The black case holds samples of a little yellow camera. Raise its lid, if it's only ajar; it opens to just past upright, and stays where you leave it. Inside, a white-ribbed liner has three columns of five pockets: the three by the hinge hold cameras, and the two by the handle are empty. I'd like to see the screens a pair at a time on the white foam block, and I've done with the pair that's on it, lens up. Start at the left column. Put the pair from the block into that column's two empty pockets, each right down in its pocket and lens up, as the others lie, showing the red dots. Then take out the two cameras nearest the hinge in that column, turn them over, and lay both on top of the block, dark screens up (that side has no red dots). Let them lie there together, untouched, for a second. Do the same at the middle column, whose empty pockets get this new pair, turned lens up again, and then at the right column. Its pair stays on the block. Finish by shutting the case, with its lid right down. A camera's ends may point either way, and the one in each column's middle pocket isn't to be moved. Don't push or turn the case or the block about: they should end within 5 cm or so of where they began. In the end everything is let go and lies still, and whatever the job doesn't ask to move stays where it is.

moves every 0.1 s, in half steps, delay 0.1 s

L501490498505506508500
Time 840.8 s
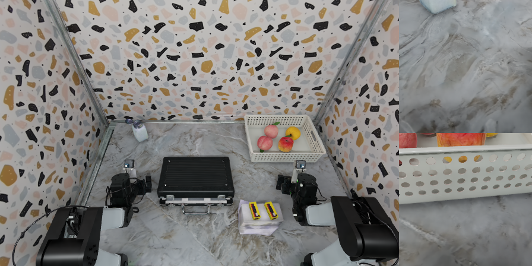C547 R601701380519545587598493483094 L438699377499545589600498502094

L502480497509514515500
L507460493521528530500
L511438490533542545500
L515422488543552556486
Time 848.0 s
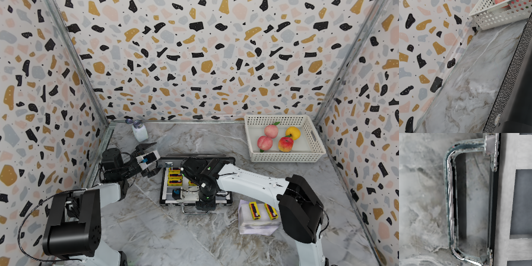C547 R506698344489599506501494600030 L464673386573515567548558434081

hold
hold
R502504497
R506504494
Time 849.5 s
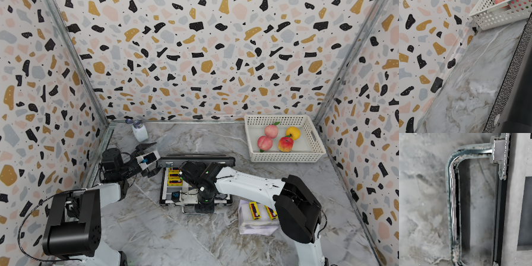C547 R505703342489599506500494600030 L464672386573514567548559435081

R484530511504500505500
R492530509500502500500
R502536504498502496500
R505538503496502495500
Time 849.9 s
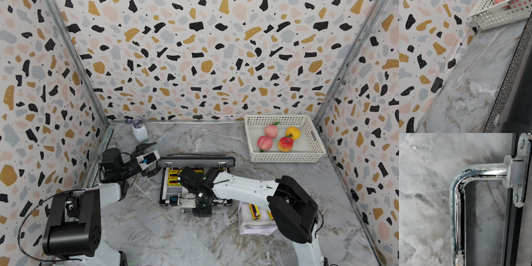C547 R503708342488599507500493600030 L464672386573514567548559435081

R505534503496502495500
R506532502
R506524502498500496500
R503518502
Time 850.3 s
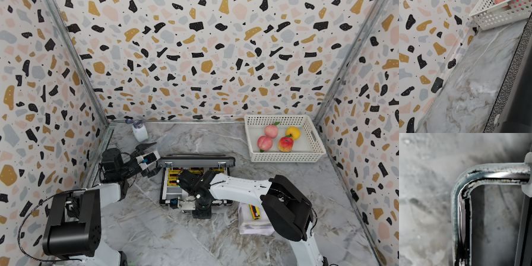C547 R504712342491599505500495600030 L464672386573514567548559435081

R503516502
R503512502
R502510504
R504510505
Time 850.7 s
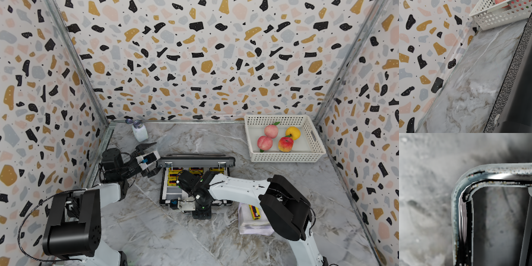C547 R504713342492600505500495600030 L464672386573514567548559435081

R504510505
R503510502
R504510500
R503506499
R503502499498500499470
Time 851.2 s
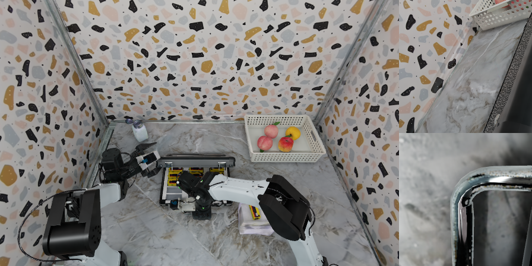C547 R504715342492600505500495600030 L464672386573514567548559435081

R502500501500500500470
R502500501500500500489
R502500501500500500491
R502500501500500500491
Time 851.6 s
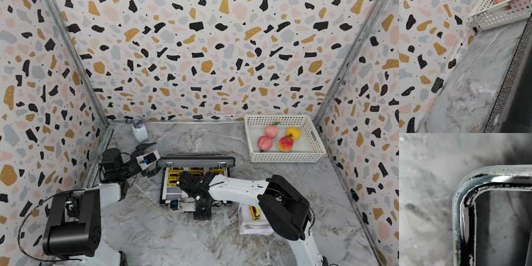C547 R504715342492600504500496600010 L464672386573514567548559435081

R502500501500500500491
L497498512492498495500
R500500500 L495494523484496488500
L492490547471494475500
R501500498 L489484566462494466500
R499500497 L489484585455492459500
R499500497502500501491 L489494588448492455500
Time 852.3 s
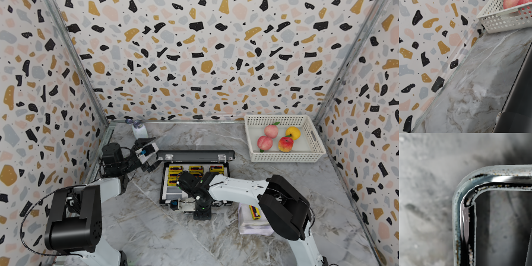C547 R504715342492600504500496600010 L463669394573513568556546431081

R498500496 L492504592445492453500
R498500496 L494510596443492452500
R499500494 L498522600443494452500
R499500494 L501530600442494454500
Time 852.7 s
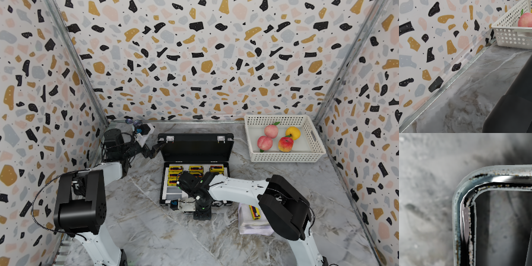C547 R504715342492600504500495600010 L461667407572513568565522427081

R497500493502500504491 L503536589446494459500
R497500493 L504542576451494462500
R498496496 L505542555458496469500
R498494499 L504542543464498475500
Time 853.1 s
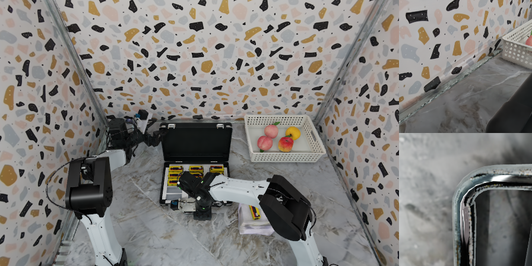C547 R504715342491599505500495600010 L461668421572512568569495428081

R498492499 L496534514474500486500
R498488499 L485528493481498493500
R498482499500500500517 L467520458487498499500
R498476499500500500517 L452514427492500502500
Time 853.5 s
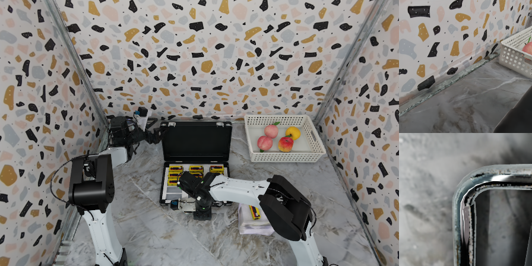C547 R504715342490599505500495600011 L461669422573512567568488428081

R500456500500500500515 L469506393491506511500
R499436502 L503500379494516517500
R500392504 L559508374488526526500
R503354507503500507500 L594526375480534528500
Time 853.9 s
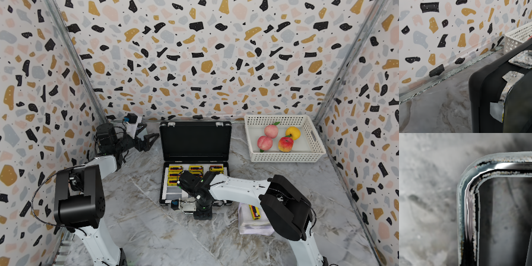C547 R505712342493600504500496600026 L454664407569516571572497431082

R539336517510512518500 L619548379471536531513
R573336527514524530500 L624564382465534532513
R612366536516538541533 L621572385460530534508
R624398543517546548533 L615572386459528535500
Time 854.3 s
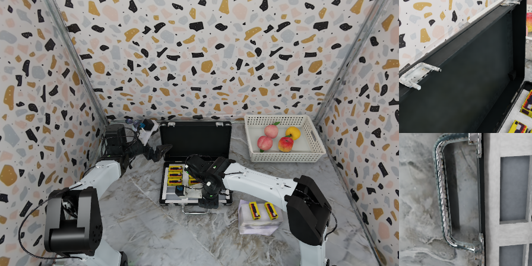C547 R512693346485598510508491599034 L470661394574528561562507421093

R621428548520550555518 L612570386460526536500
R606436557525552561500 L608564389459526538500
R599440565529552566500 L606556392464524539500
R594436572533550571500 L604546396465524540500
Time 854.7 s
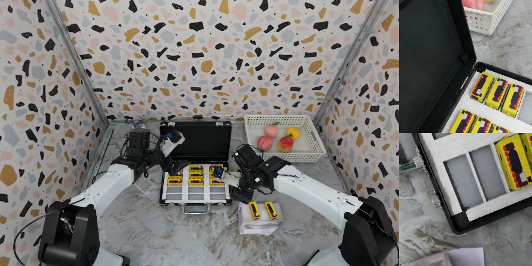C547 R538686353471593525539488591059 L490666379575546547549509413093

R594436576535550572500 L601542393467522541500
R594434576538548571500 L598540394466522542500
R594432576540546571500 L594546396466520542500
R597428578543544570500 L592556400464518546500
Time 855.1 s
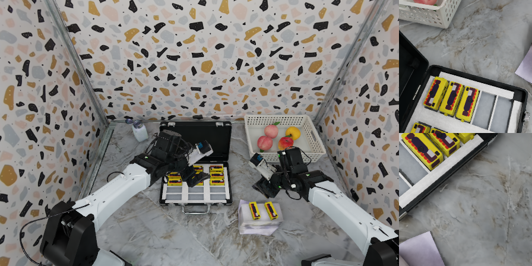C547 R561683362460578548571494570059 L509664365571560535535513407093

R599424579545544567500 L589572400460516548500
R603420580548544566500 L588574399461516551500
R602418579548544563500 L579572406463514547500
R604418578547542561500 L571572410464512546500
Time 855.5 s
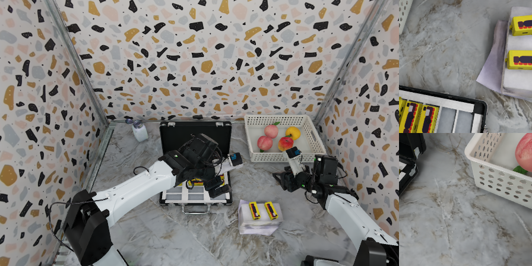C547 R583681372460557571590509543059 L528666353563574523521512403093

R595424574546538555500 L556572419466510542500
R590424567544536549500 L547574426470508540500
R575424557540530542500 L532574438472506537500
R565422551537526535500 L525574445474506533500
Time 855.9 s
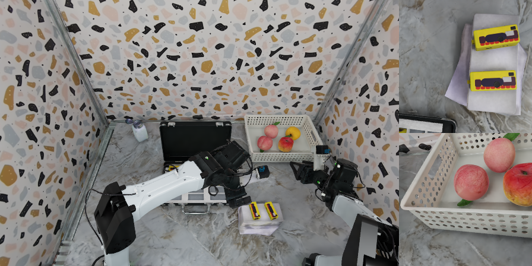C547 R601679382469538587593529520059 L542670345555582515513509401093

R551426542533518526500 L514570455476504527500
R541434536529516521500 L506568461476502523500
R524440525525508513500 L495558466478500519500
R510444518522502507500 L492550469479500518500
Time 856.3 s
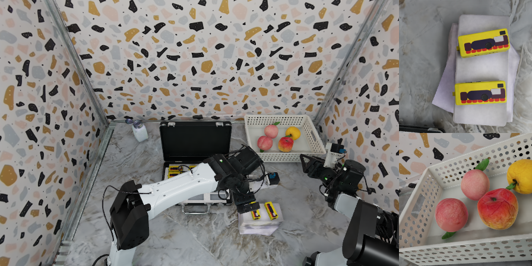C547 R610676387477527594590541511059 L547674342550586512511508401093

R503448514519500500500 L492544469480502516500
R500454512517498499500 L490542467480502516500
R498460511515498498500 L490544467480502516500
R498462511514498497500 L490544467480502516500
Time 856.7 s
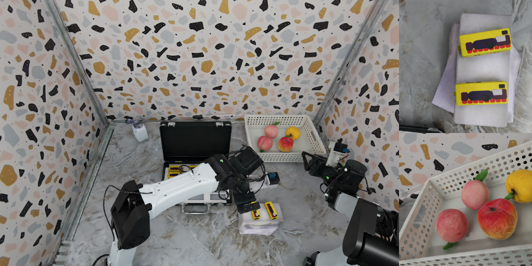C547 R611674387478523595590543511059 L547674342549586512512507401093

R497468508511498498500 L489540472481502514500
R496474507508498498500 L490528475485502512500
R497480505506498499500 L493512481491502506500
R500484504 L495500490
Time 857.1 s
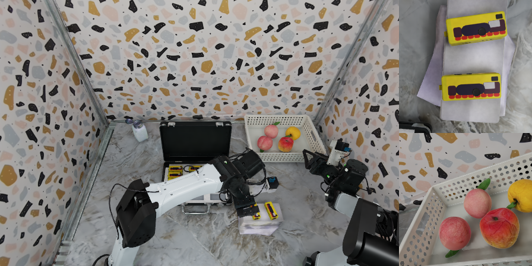C547 R611671388478519596590542513059 L546680340544590507512501401093

R499490502 L498496496
R500496500 L498496499
L499496502
L501494503
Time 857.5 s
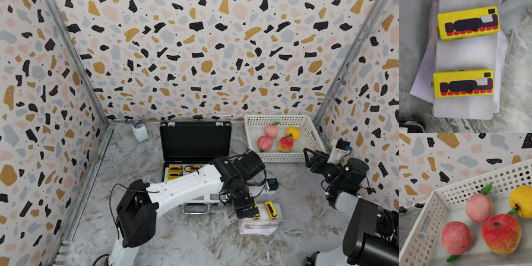C547 R611669389477518596590542514059 L546680339543590505511500401093

L501496503
L501496503
L500496500
L502496501
L502496501
L499496502
L499496502
L499496502
L500496500
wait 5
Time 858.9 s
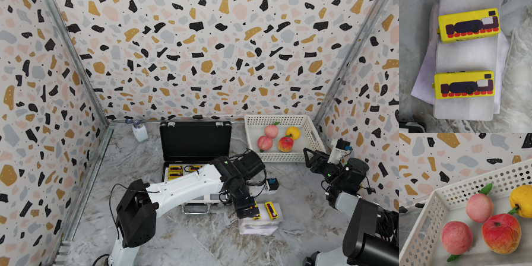C547 R611669389477518596590542514059 L546680339543590505511500401093

hold
hold
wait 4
L511520502
L521538504500498500500
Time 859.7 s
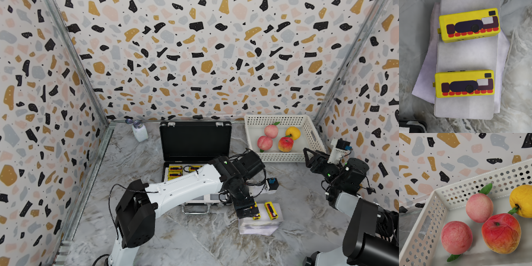C547 R611669389477518596590542513059 L546680339544590505512500401093

L532556506499496502500
L538570507497494501500
L539586510496492502500
L536594511495492504500
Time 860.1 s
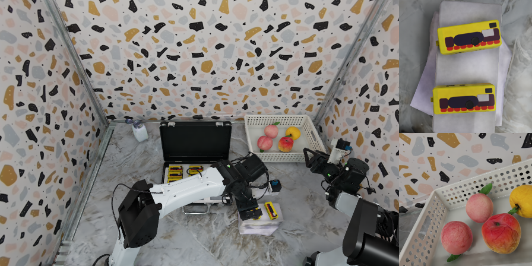C547 R611669389477518596590542513059 L549683339545589507512502401093

L529580511497494505500
L524564511498494503500
L516550508
L511546505
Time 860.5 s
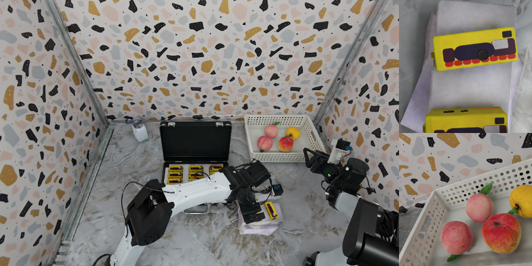C547 R611669389477518596590542513059 L553691340545589508514501401093

L507544504497498505500
L503544502496498507500
L502542501496498507500
L502540501496498507500
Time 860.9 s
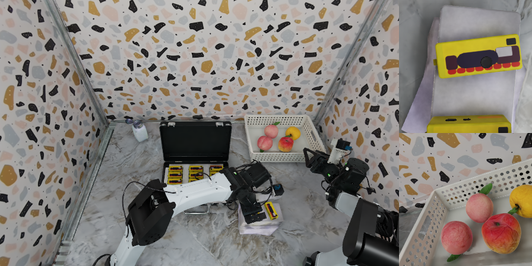C547 R611669389477518596590542513059 L554692340546588508515502401093

L502540501496498507500
L500540500496498507500
L500536500496498507500
L500520500
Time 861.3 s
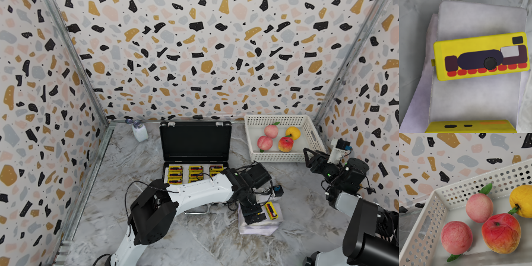C547 R611669389477518596590542513059 L554695340544589508515501401093

L500506500
hold
L502496501
L502496501
L502496501500500500460
